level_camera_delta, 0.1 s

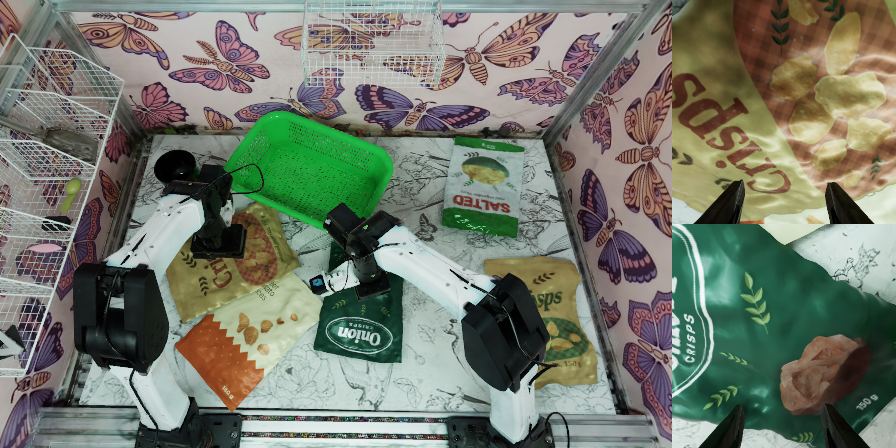R 59 831 274, 1 100 0, -29 0 96, 54. L -250 833 343, 0 100 -2, 100 0 0, 54. Camera 897, 0 89 45, 100 0 0

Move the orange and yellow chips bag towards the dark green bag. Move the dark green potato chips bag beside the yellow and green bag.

R499506498500500500501 L500505499500500500499
